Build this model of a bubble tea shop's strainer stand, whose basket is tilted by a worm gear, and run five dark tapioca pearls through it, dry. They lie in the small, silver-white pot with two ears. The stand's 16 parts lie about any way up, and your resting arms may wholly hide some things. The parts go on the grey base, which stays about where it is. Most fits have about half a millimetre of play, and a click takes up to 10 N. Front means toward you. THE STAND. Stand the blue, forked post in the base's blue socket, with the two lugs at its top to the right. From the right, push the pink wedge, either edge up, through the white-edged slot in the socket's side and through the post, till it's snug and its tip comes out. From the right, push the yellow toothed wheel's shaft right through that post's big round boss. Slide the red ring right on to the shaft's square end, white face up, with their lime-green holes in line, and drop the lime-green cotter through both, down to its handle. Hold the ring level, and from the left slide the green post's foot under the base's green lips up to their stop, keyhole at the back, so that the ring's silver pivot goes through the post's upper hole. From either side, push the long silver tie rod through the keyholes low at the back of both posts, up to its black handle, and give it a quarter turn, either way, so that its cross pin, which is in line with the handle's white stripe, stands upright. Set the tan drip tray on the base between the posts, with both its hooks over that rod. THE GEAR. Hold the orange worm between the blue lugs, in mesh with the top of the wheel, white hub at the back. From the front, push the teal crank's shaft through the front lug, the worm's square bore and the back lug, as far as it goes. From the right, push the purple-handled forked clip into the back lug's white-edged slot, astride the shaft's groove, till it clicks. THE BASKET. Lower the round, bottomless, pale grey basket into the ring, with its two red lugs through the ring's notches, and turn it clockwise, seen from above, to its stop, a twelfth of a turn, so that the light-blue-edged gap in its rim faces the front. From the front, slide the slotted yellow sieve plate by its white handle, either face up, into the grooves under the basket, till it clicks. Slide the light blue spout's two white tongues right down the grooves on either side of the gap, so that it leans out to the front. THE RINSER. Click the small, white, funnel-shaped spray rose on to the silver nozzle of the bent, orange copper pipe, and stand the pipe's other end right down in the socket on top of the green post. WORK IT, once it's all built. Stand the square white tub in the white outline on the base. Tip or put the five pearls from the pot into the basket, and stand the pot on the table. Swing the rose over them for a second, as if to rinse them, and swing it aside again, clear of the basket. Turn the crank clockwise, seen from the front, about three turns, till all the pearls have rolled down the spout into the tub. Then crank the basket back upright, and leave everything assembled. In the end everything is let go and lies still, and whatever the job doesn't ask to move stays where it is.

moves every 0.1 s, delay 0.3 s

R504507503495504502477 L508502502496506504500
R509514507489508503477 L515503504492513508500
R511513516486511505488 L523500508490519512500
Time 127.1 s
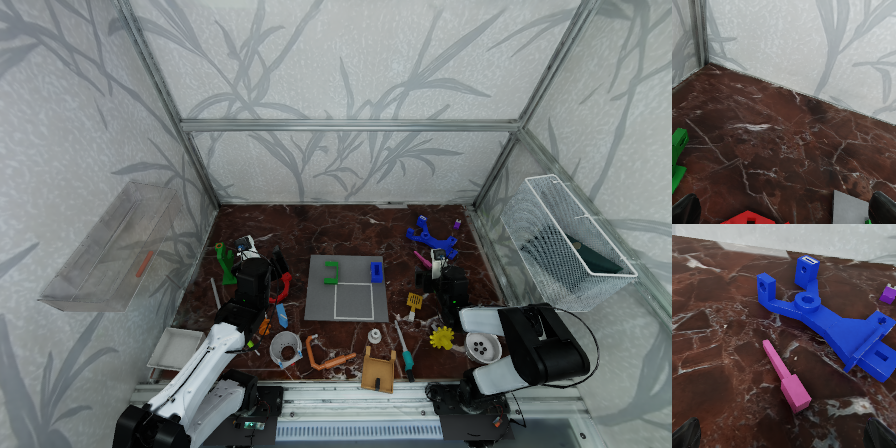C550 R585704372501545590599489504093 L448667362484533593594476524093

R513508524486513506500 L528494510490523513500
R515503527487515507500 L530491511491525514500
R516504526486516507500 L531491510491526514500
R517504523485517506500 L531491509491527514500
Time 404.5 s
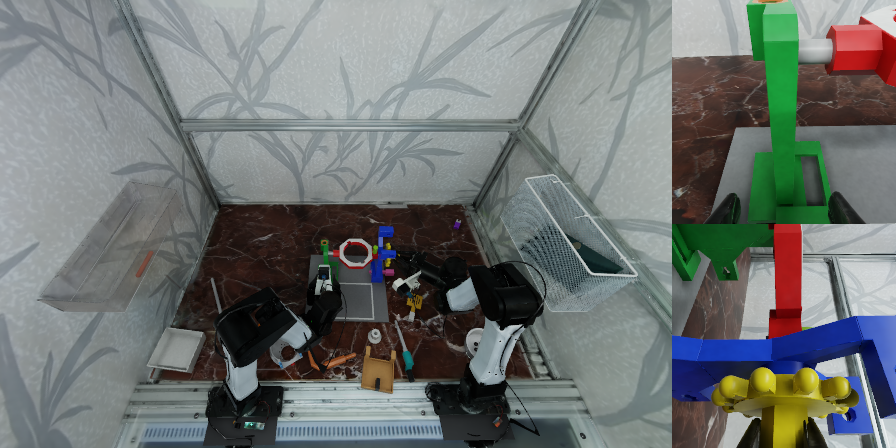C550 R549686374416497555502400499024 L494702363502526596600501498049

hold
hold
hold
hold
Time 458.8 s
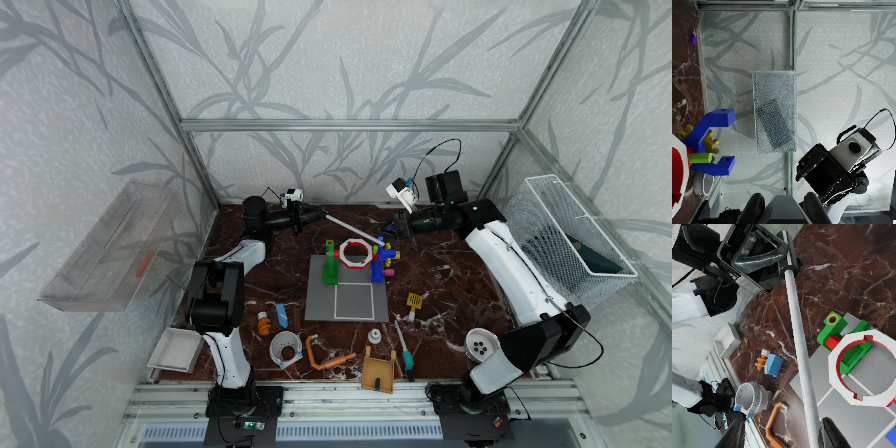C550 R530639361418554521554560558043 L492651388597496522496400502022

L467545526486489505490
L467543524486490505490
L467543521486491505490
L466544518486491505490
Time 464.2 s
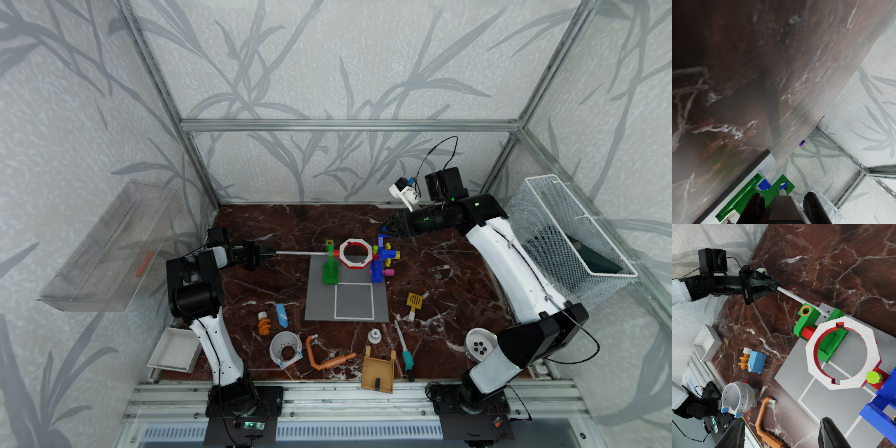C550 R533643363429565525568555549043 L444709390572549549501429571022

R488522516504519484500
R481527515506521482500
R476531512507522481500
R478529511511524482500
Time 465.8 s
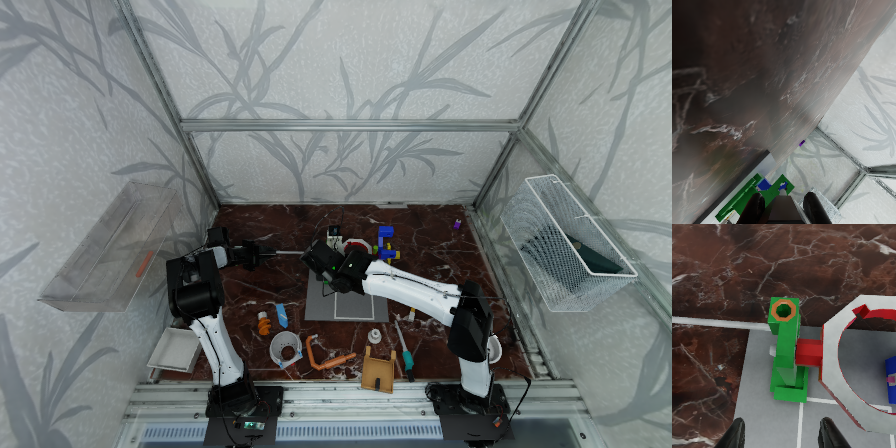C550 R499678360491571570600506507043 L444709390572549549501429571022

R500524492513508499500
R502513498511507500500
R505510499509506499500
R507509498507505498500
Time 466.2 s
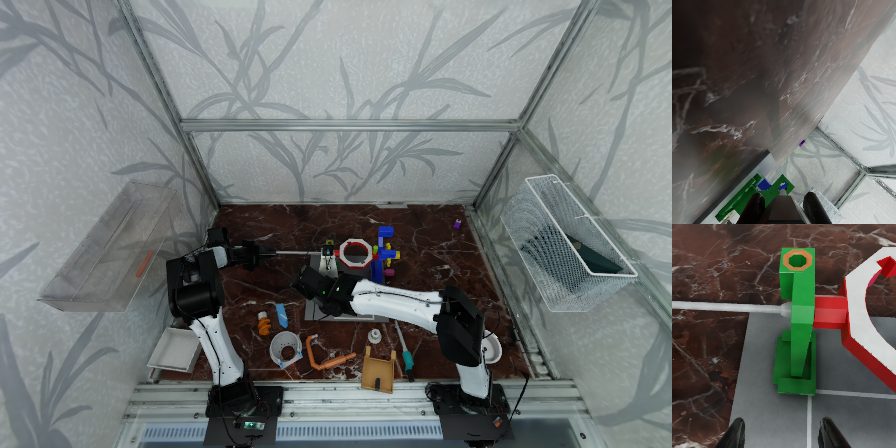C550 R496688354495565576600503504043 L444709390572549549501429571022

R508512495505503496500
R508514494504502495500
R508513494504502494500
R508512495504502495500
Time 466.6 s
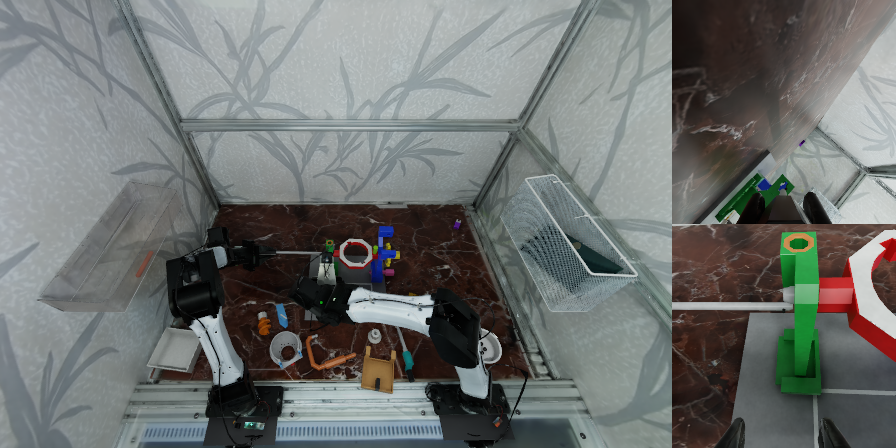C550 R495691353496560580600505501043 L444709390572549549501429571022

R508512495504502494500
R509513495503502494500
R508511496503502495500
R509509498503503495500
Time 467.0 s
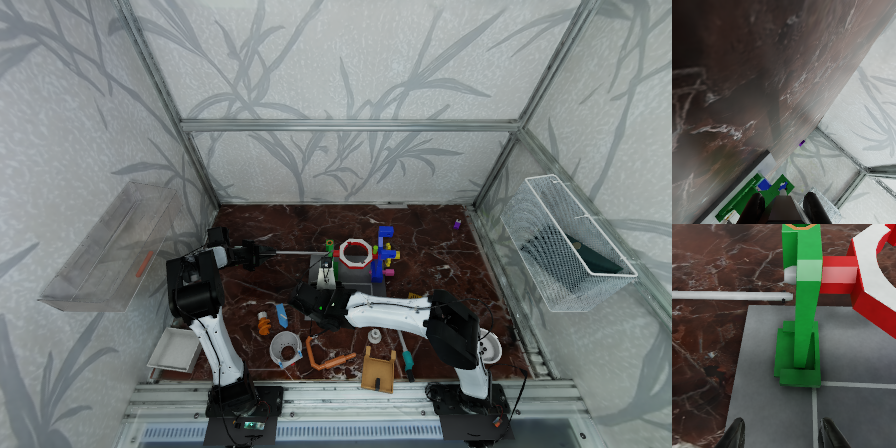C550 R495693351497560580600503502043 L444709390572549549501429571022

R509507499503503496500
R509506499503502496500
R509505499503502496500
R509504499504502496500
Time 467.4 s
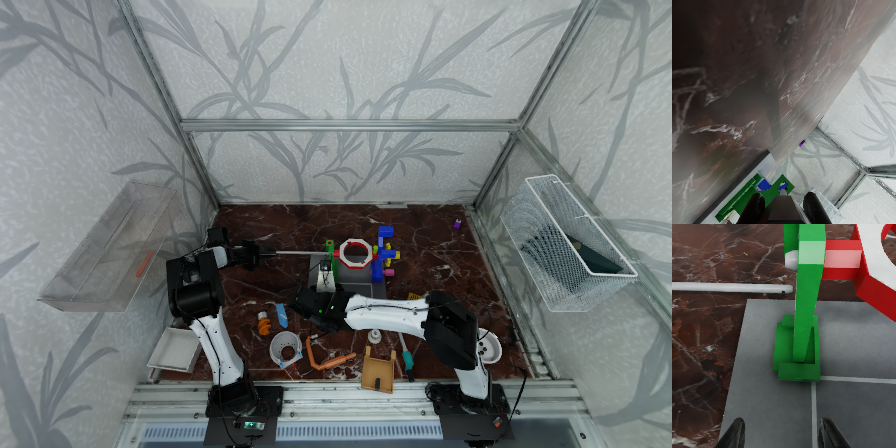C550 R496695350497560580600502502043 L444709390572549549501429571022

R506502500503502497500
R504500500502501498500
R502500501
hold
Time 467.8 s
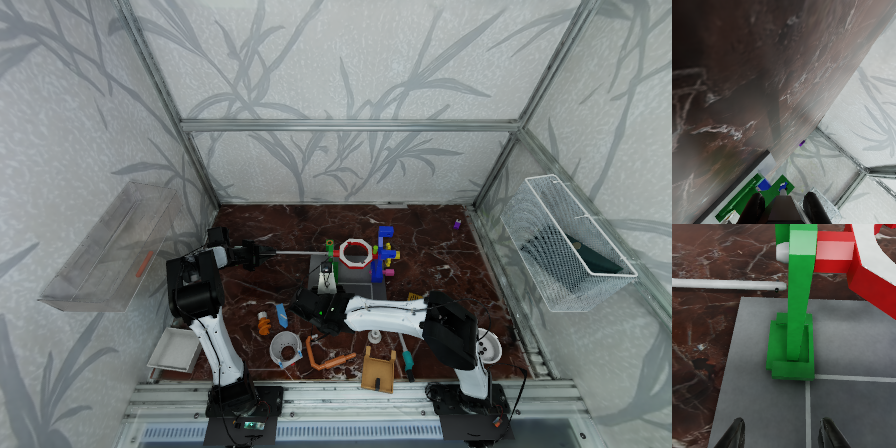C550 R497696350499559581600499501043 L444709390572550549501429571022

hold
hold
hold
L499501500500499501490
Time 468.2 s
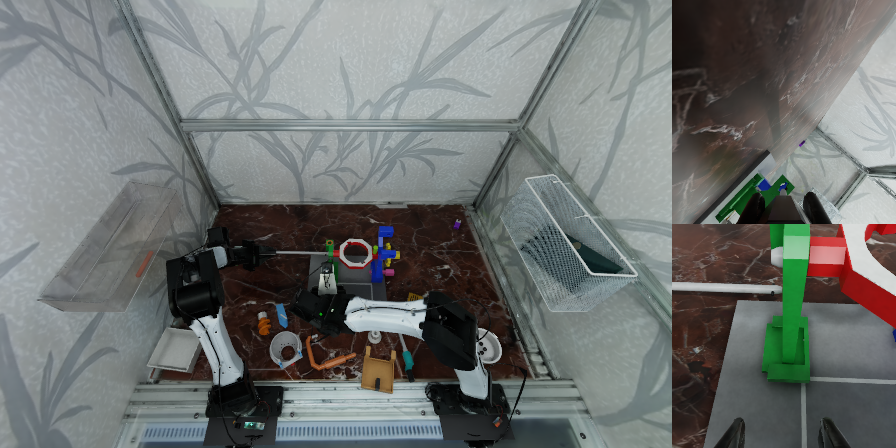C550 R498696350501558582600498500043 L444709390572550549501429571022

L499502500499497503490
L500502500499497502490
L502501499
L502500497
L502500496
L501500496
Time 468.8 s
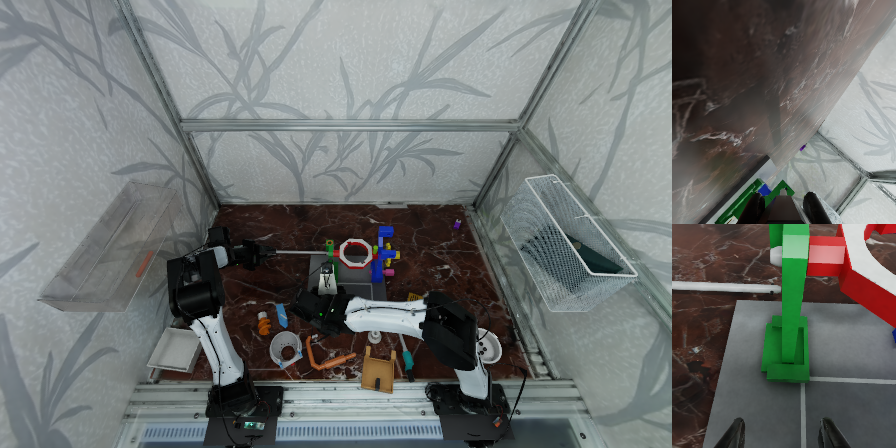C550 R498696350501558582600498500043 L443709391570551550501429571022

L501499496
L501499496
L501499495
L501499496
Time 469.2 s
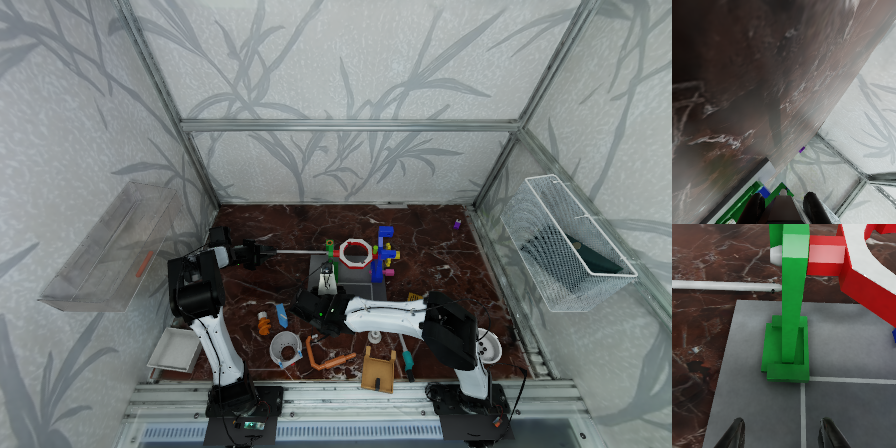C550 R498696350501558582600498500043 L444710392569551550501430571022

L501496498
L500494500
L500493501
L500494501
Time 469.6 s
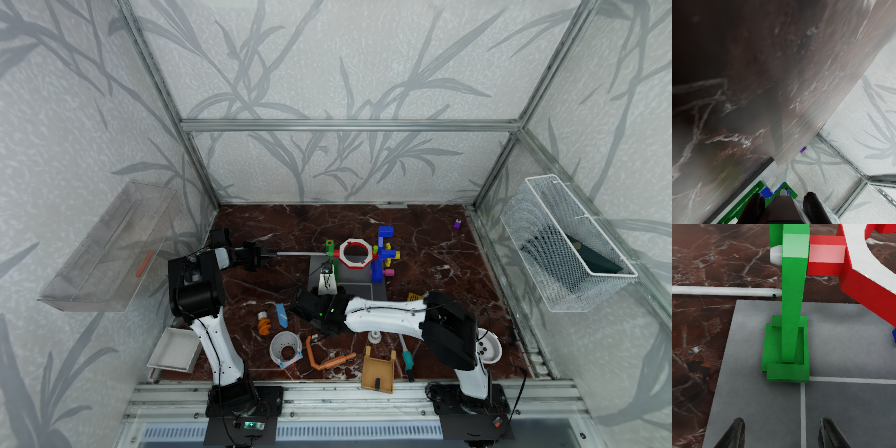C550 R498696350501558582600498500043 L444711390570552550500431572022

L500496501
hold
hold
hold
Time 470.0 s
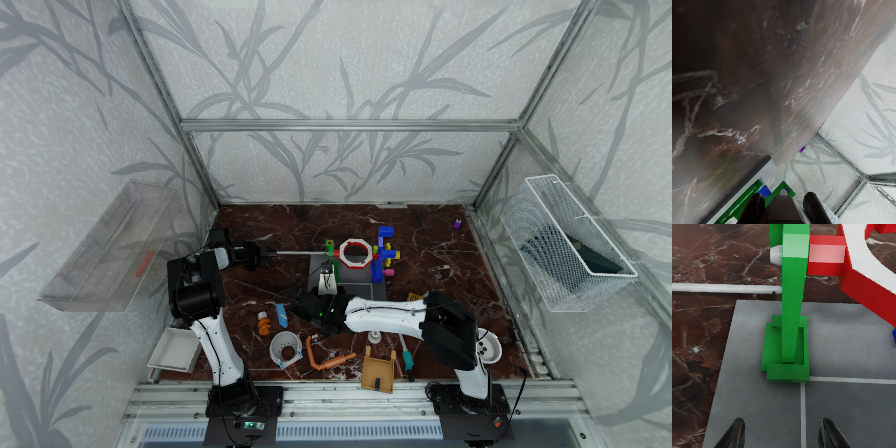C550 R498696350501558582600498500043 L444710390569551550500430571022

L501501500
L502501500
L502501500
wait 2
L500501500
L501501499
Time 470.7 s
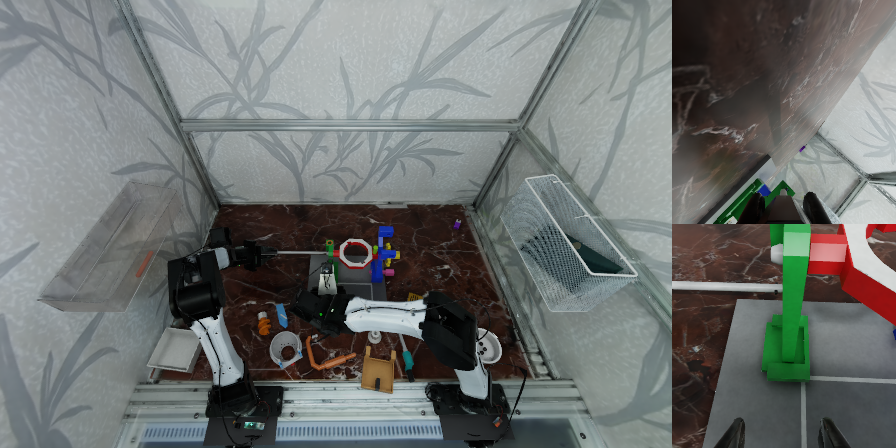C550 R498696350501558582600498500043 L444709391570551550500430571022

hold
L502500500
L502498501
L503498501
L504498500
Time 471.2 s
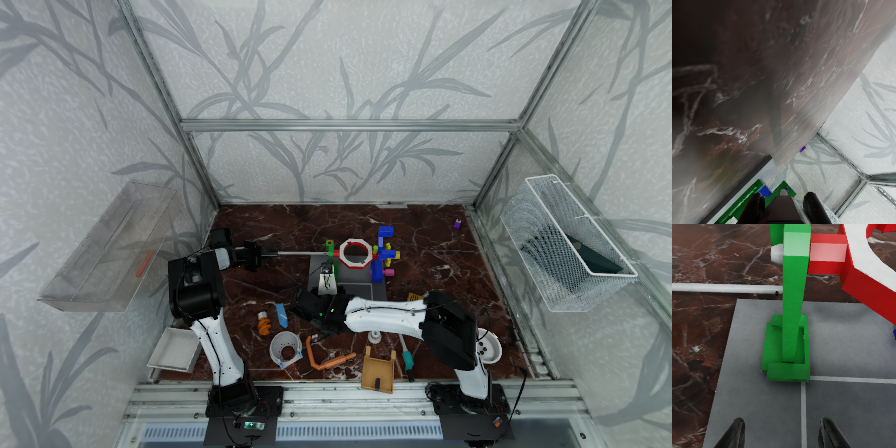C550 R498696350501558581600498500043 L445710390569552550500430572022

L503499500
L503499501
L503499501
L503499501
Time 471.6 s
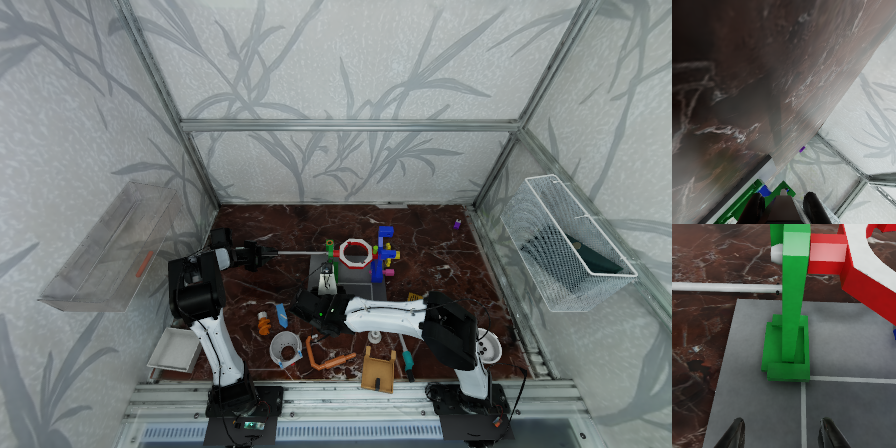C550 R498696350501558581600498500043 L445710390569551550500430572022

L503499501
L502499501
hold
L498500501
L497500500
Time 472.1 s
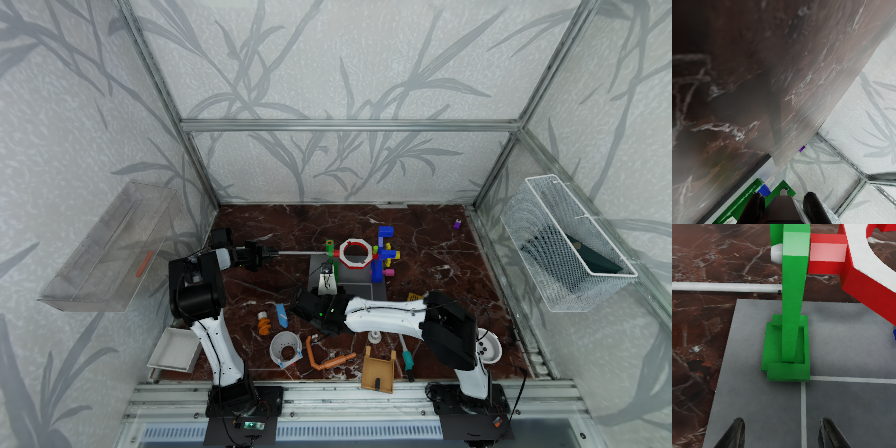C550 R498696350501558581600498500043 L446710390570551550500430572022

L497500500
L498500500
hold
L502500500
L505500501
L506500501
L507500501
L509500501
L507501501
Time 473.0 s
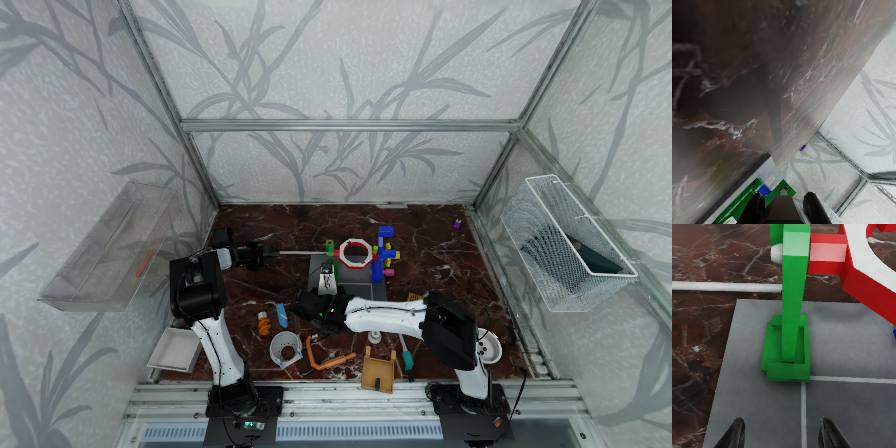C550 R498696350501558581600498500043 L446709390570551550500430571022

L508501501
L507501501
L507500501
L507500501
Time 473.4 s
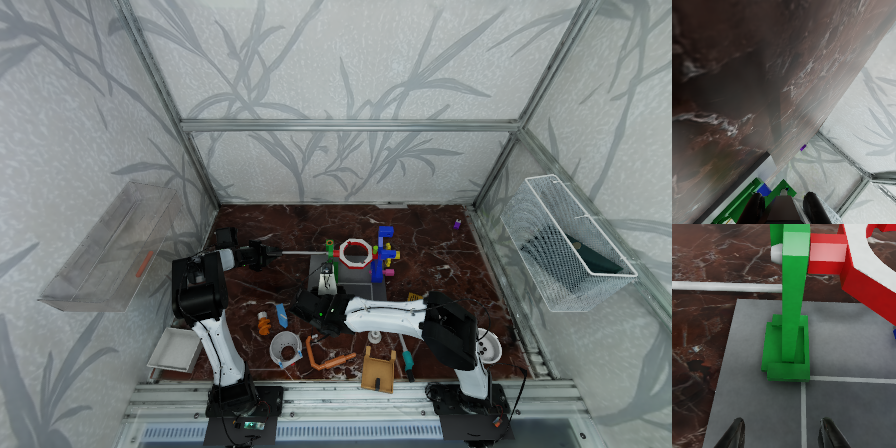C550 R498696350501558581600498500043 L449709390570551550501430571022

L508500501
L507500501
L508500501
L508500501
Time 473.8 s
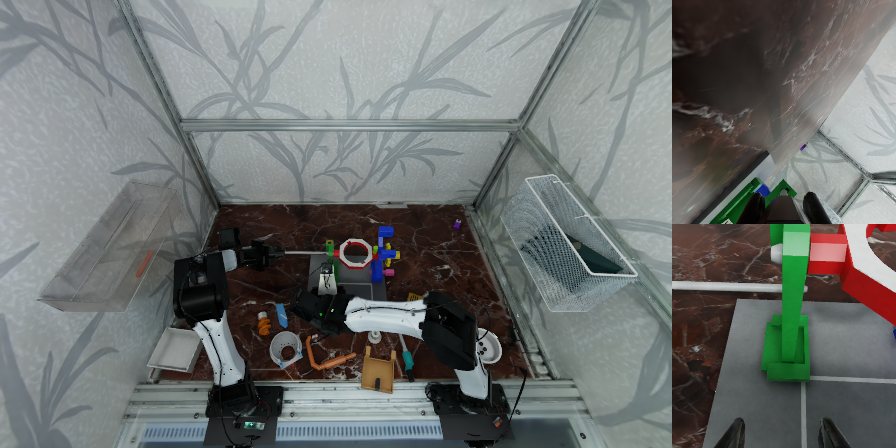C550 R498696350501558581600498500043 L452709390570551550501430571022

L507500501
L507500501
L508500501
L507500501
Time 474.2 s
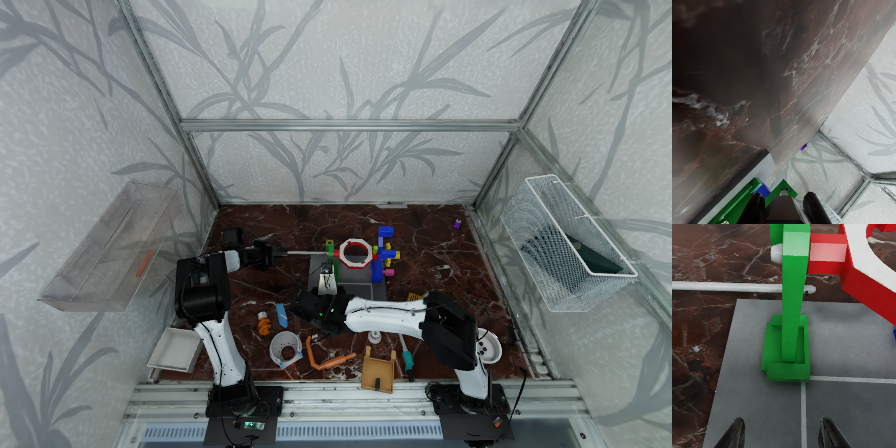C550 R498696350501558581600498500043 L454709390570552550501430571022

L508500501
L508500501
L507500501
L508500501
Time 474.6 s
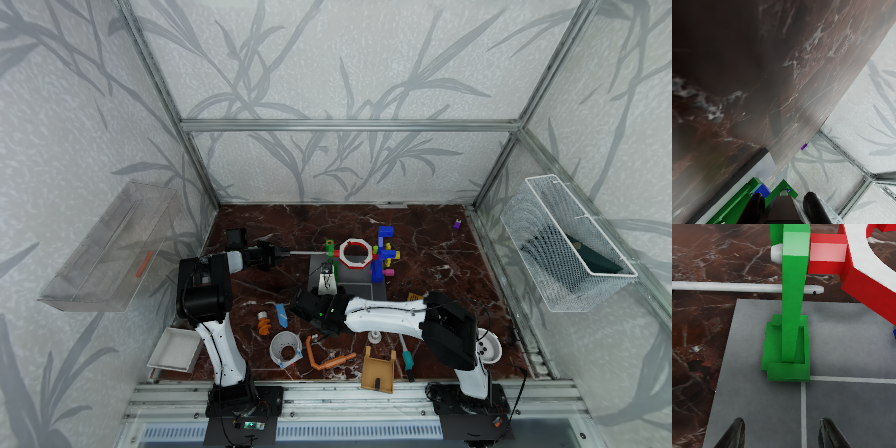C550 R498696350501558581600498500043 L456709390570552550501430572022

L508500501
L507500501
L507500501
L508500501
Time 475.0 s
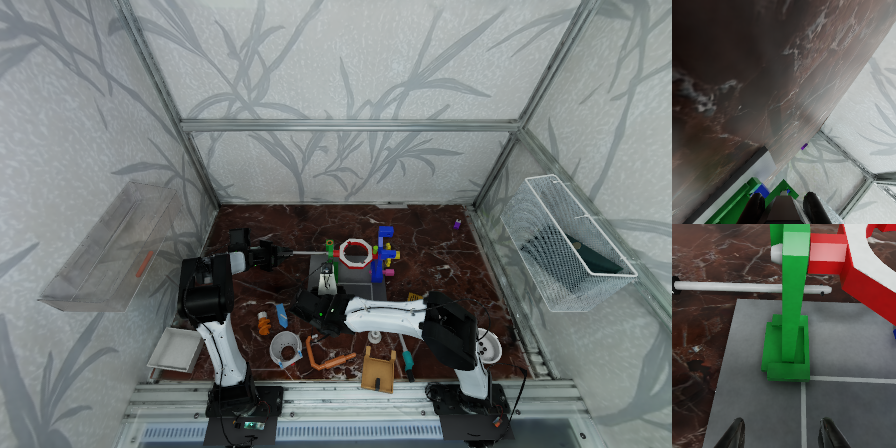C550 R498696350501558581600498500043 L459709390570552550501430572022

L507500501
L508500501
L508500501
L507500501
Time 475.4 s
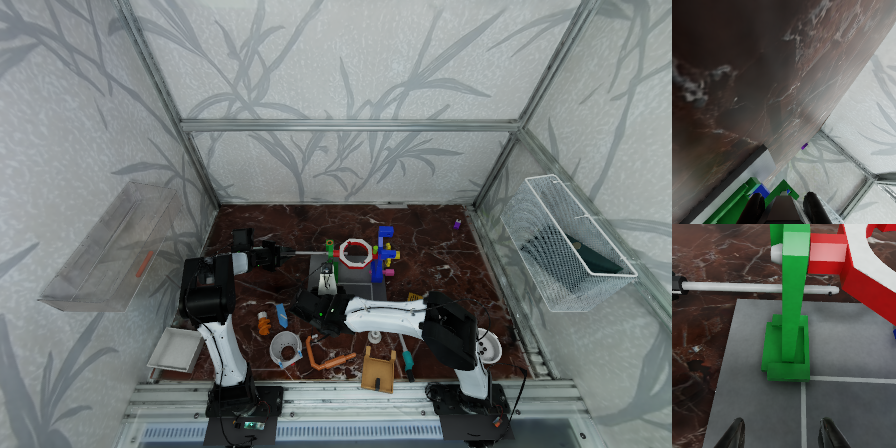C550 R498696350501558581600498500043 L461709390570552550501430572022

L508500501
L508500501
L508500501
L508500501
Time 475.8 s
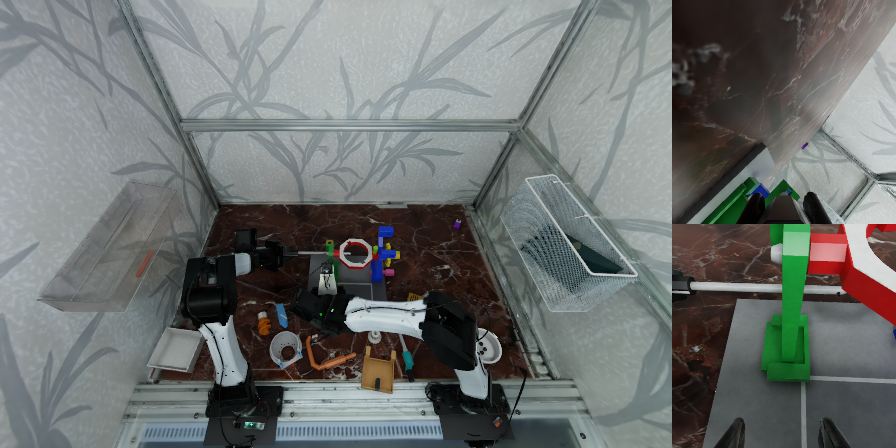C550 R498696350501558581600498500043 L464709390570552550501430572022

L508500501
L507500501
L508500501
L508500501
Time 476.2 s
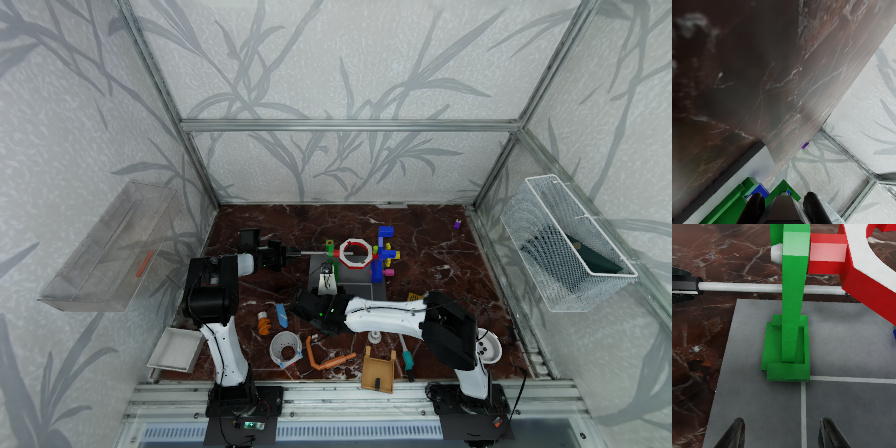C550 R498696350501558581600498500043 L466709390570552550501430572022

L507500501
L508500501501499500490
L508500501
L507499501
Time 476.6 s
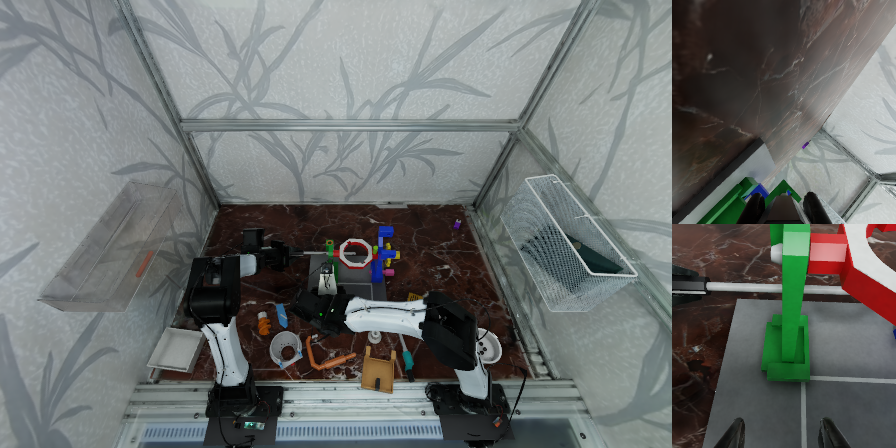C550 R498696350501558581600498500043 L468709390569552550501430572022

L508500501
L508499501
L508500501
L508500501
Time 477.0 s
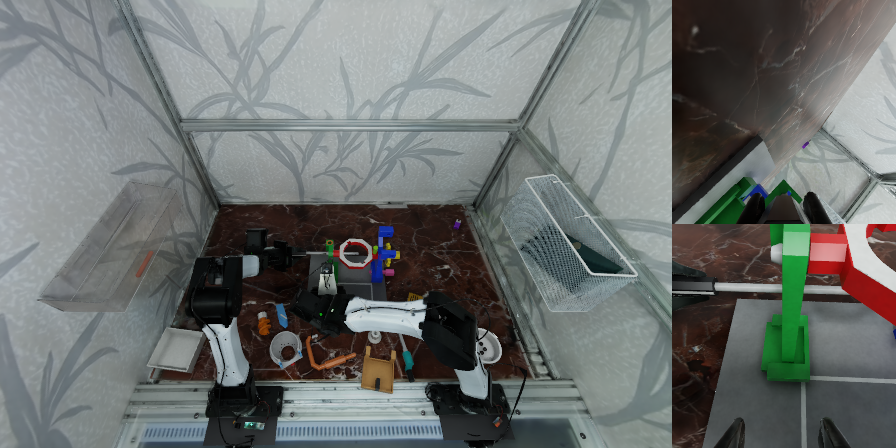C550 R498696350501558581600498501043 L471709390569552550501430572022

L508500501
L507499501
L508499501
L508499501
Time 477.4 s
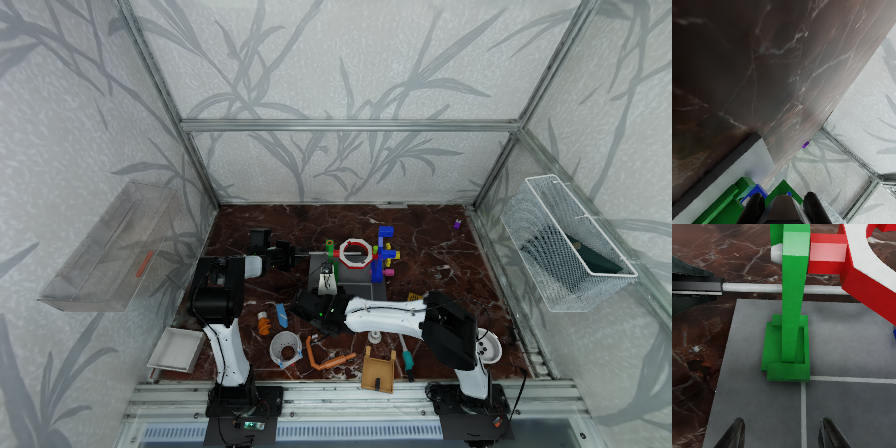C550 R498696350501558581600498500043 L473709390569552550501430571022

L508499501
L508500501
L508499501
L508499501
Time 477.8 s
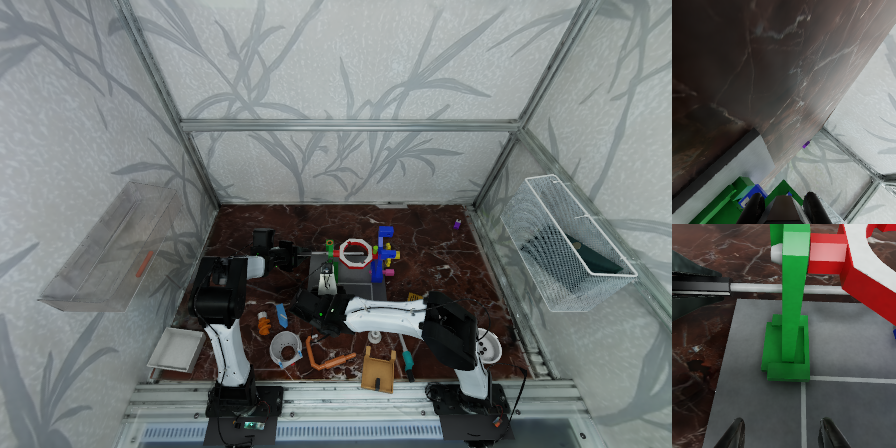C550 R498696350501558581600498501043 L476709390569552550501430572022

L508499501
L509499501
L508499501
L508499501
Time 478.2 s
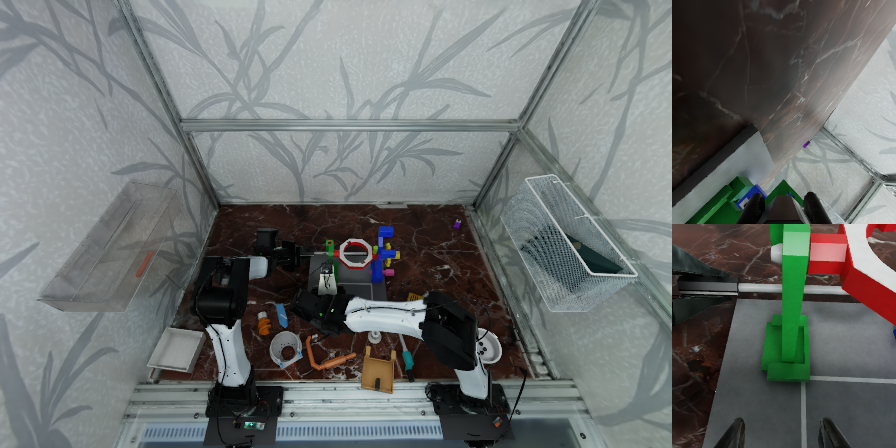C550 R498696350501558581600498501043 L478709390569552550501430572022

L509500501
L508500501
L509499500
L509500500
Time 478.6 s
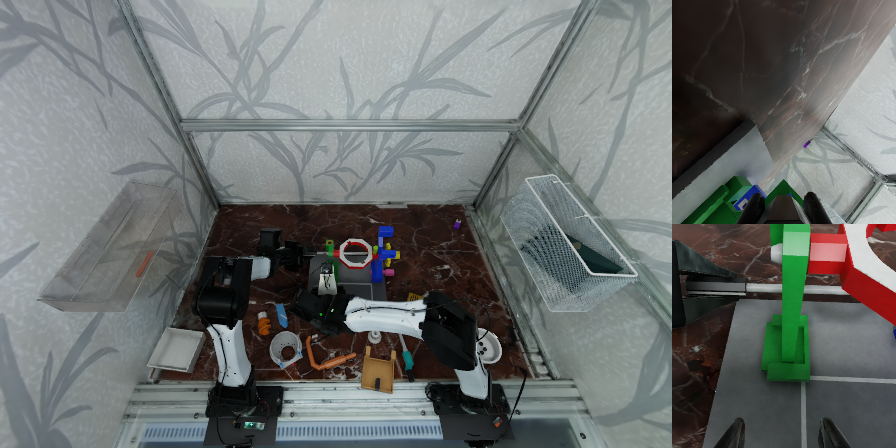C550 R498696350501558581600498501043 L481709390569552550501430572022

L509500499501501499490
L506500499
L504500500
L504500499
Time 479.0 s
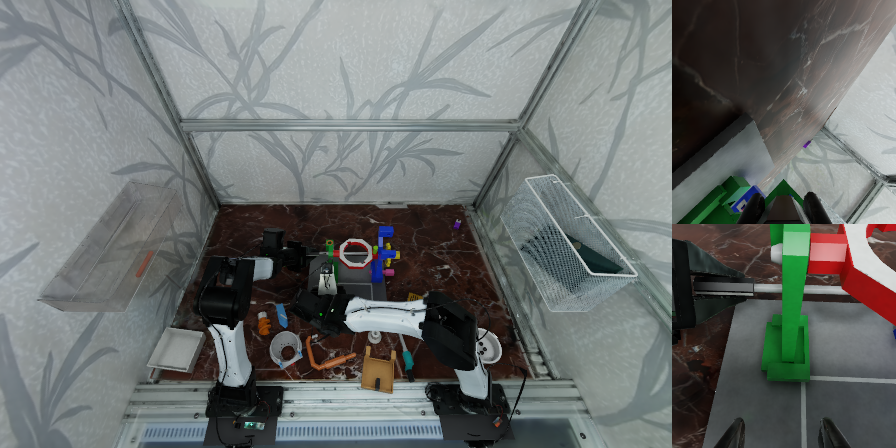C550 R498696350501558581600498501043 L483709390568552551501430571022

L504500499
L504500499
L504500500
L503500500
L503500500
L502500500
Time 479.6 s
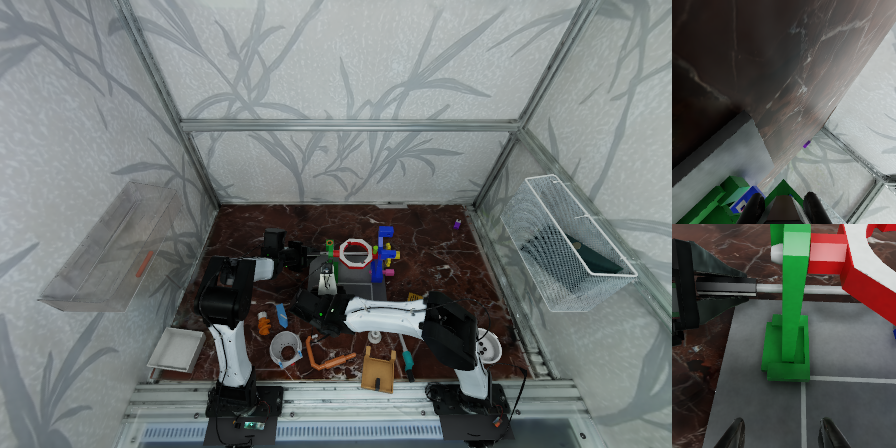C550 R498696350501558581600498501043 L483709390568552551501430571022

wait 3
L503500500
L504499500
L504500500
L504500500
L504500500
L504500500
L504500500
L504500501
L504500500
L504500500
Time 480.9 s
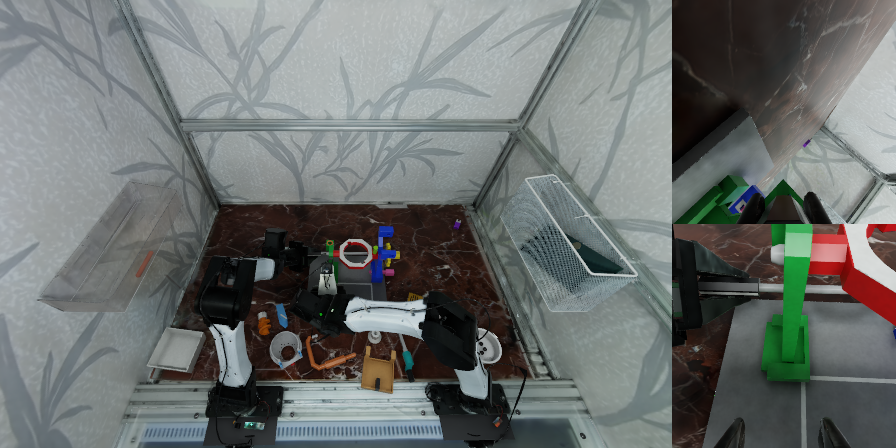C550 R498696350501558581600498501043 L484709390569552551501430571022

L504499500
L505499500
L506499500
L507499499
